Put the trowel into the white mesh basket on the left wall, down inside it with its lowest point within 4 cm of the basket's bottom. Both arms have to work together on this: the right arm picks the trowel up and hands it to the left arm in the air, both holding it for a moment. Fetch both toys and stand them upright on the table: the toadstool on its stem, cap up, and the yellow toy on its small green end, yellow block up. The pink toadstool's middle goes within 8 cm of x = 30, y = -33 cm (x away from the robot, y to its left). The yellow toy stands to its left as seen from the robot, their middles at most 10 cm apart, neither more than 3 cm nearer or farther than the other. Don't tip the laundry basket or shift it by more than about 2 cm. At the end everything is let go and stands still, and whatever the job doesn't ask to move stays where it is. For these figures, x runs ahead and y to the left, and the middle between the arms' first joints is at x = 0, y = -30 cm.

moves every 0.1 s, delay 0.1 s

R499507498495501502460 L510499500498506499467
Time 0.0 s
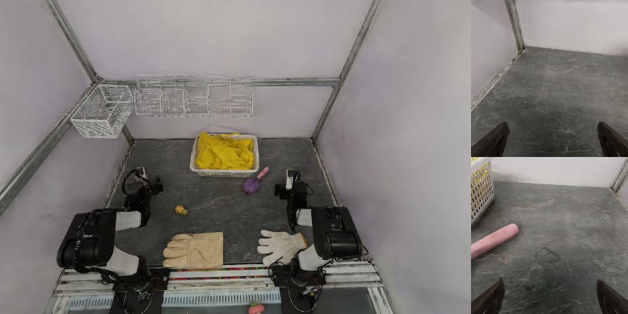C551 R564706375502544590600495500092 L394696375475531592597503526092

R499515497489502504460 L521498500496513498467
R496519500482504509468 L539484500497523497481
R494518505478505512489 L553468502499532497500
R491514512475507516494 L565450503502539497500
R488515512471507518500 L572441502503543497500
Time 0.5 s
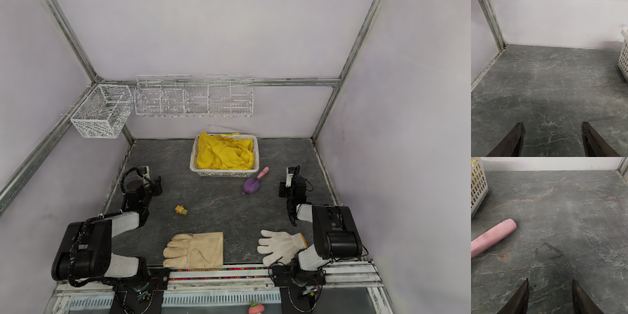C551 R563708380501559581600505495042 L408687375503533595600499497059

R486517510468508520500 L575441496503544497500
R484517506466509521500 L575443490502545497500
R482516501464510522500 L574444484501545497500
R481515498463510522500 L572442480501545497500
R481512494462511522500 L566440477503542497500
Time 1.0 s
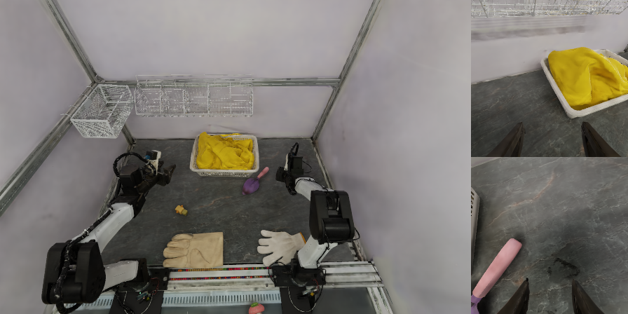C551 R559707390493578562596523481042 L431666376546527585588496453059

R480510492461511522500 L560439476505539497500
R480507489461512522500 L549449477505532498500
R481504486461512522500 L541458480504527499500
R482502483462512521500 L529473486502520500500
R482499482463512520500 L519482491501514500500
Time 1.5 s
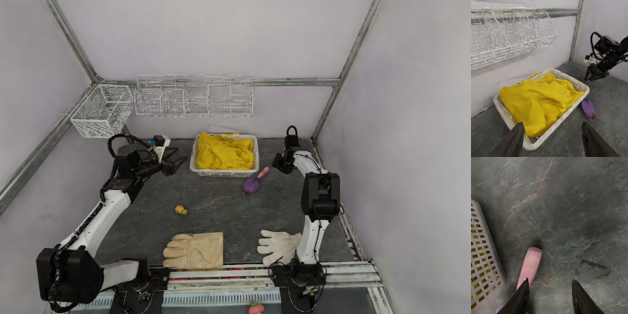C551 R552704398477592531584535458042 L449643371575519563564499423059

R487498483467512517500 L511491494501509500500
R489496485471511515500 L508495495501506500500
R492496486476509512500 L506496496501504500500
R493496488481507510500 L505495497501504500500
R495498487485505507500 L504495497501503500500
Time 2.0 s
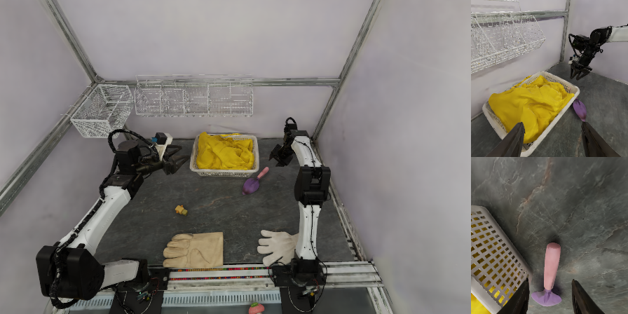C551 R549701402467593517574537444042 L450643370578519560562498421059

R497499487488503505500 L504495498502503500500
R498502487490502504500 L504495498502502500500
R499504487492502503500 L503496499
R500505488492502502500 L501497500
R500506488493501502500 L500498501
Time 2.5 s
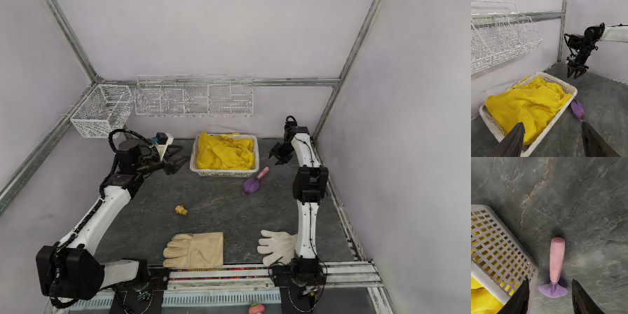C551 R549699402464592514572536441042 L451642369579518558559499420059

R500506489493501502500
R500506489493501502500
R500505490494501502500
R499505493495500501500
R499503497
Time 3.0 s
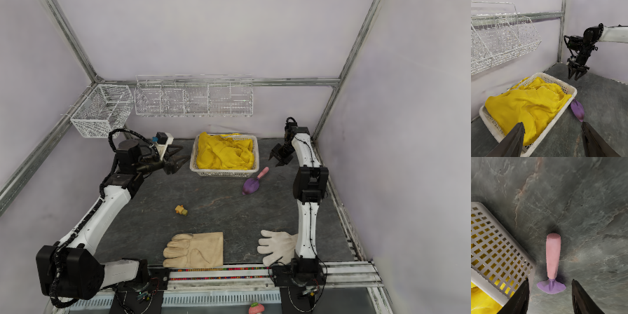C551 R549700399463593509571534438042 L451642369579518558559499420059

hold
hold
R499496501
R500496502
R500497502
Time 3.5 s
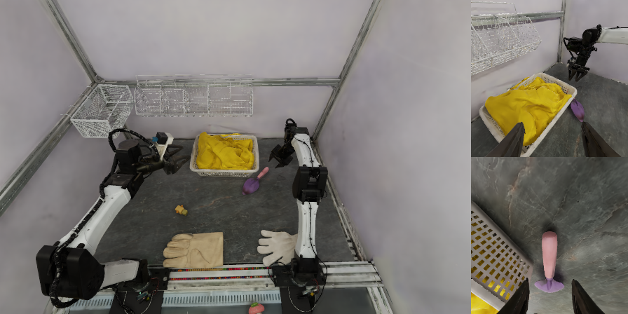C551 R549701399463593507571533437042 L451641369579518558559499420059

R500497501
hold
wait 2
R498502507504501500500
R496506515507502500500
R490521512506502500500
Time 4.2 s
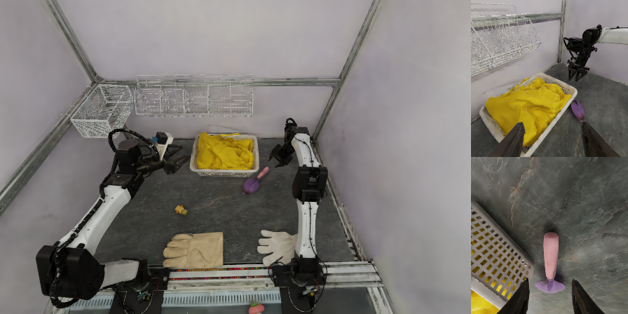C551 R549704400463593509570534437042 L451641369579518558559499420059

R486530508504502500500
R483531504503501500500
R482523506504500500500
R486513509505500500500
R490509508505501500500
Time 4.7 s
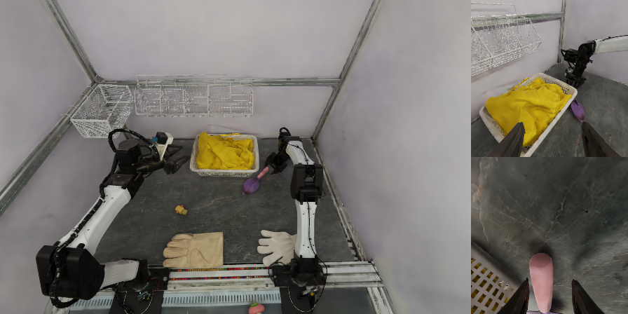C551 R544716399463593506570532436042 L451641369579518558559499420059

R493507506503501500500
R495506502
R496502502
R496502501
R496502500
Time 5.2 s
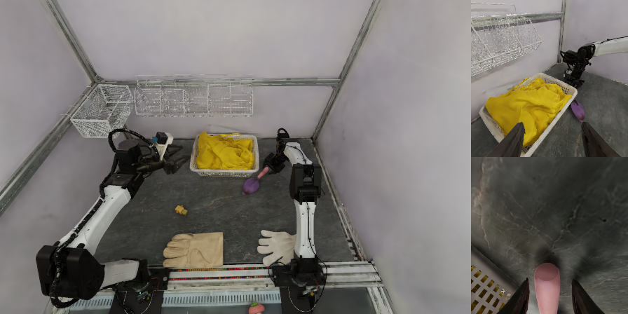C551 R543718400463592509569534436042 L451641369579518558559499420059

R496501500
R497501500
R497500500
R497500500
R498499500
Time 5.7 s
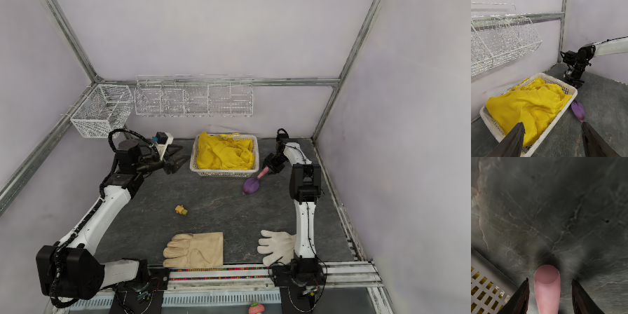C551 R543719400463592509569534436042 L451641369579518559560499420059

R498499500
R498499500
hold
hold
hold
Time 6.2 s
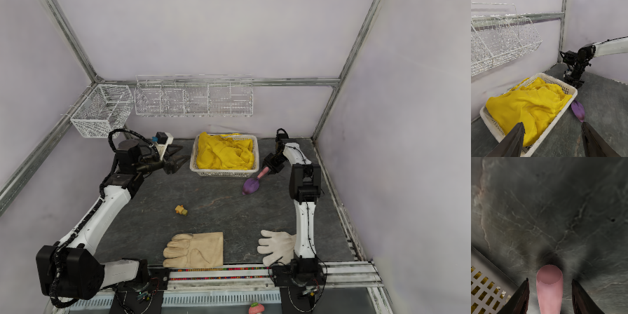C551 R542719401463592509569534436042 L451641369579518559560499420059

hold
hold
R501499499500500500460
R501499499500500500460
R501498500500500499477
R502498501500500499477
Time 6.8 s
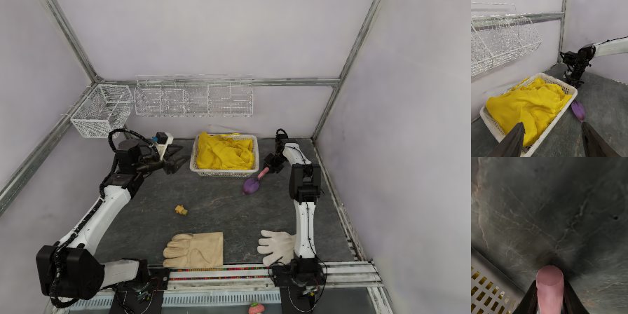C551 R542719400463592509569534436024 L451641369579518559560499420059

R502498501500500499477
R504497493499494500490
R505496486497488500490
R512494479497479500490
R518491476498471500490
R524494480500469501490
R528500482500470501490
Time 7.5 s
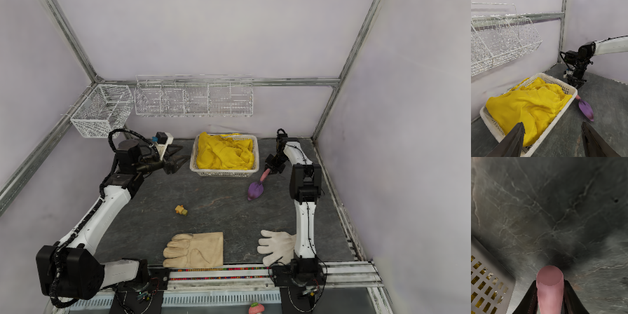C551 R545715395463593501583534455024 L451641369579518559560499420059

R524509483498474501490
R518516482496478501490
R512517484495483501490
R509515487496487502490
R508512491497492502490
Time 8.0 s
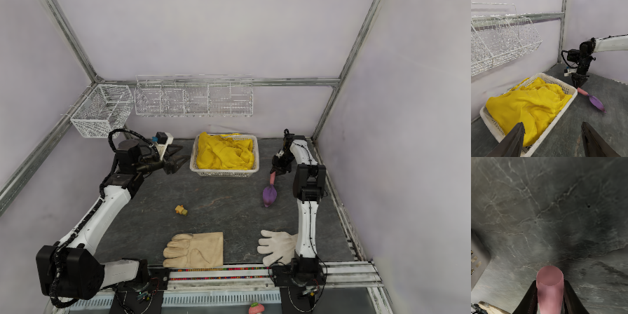C551 R551715392463593493591535478024 L451641369579518559560499420059

R508511494497495501490
R506511494496497501516
R505511494495498501516
R504510494495499501515
R504510496496500501500
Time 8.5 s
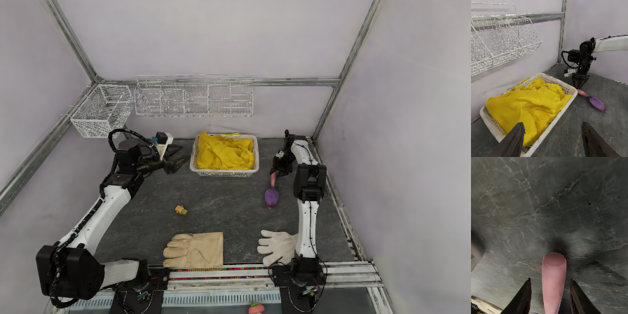C551 R552715391463593492592535482039 L451641369579518559560499420059

R504510497496500501500
R502507498
R502501505503501499506
R502496510509501496506
R504492512515502492500
